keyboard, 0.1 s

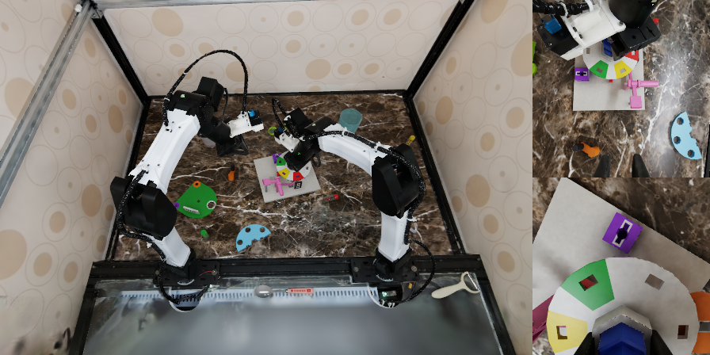R 81 832 501, -19 96 19, 72 0 70, 42. L -79 683 458, 55 84 5, 22 -8 -97, 17. Camera 923, -2 88 47, 100 2 0

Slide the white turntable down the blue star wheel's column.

R> z12
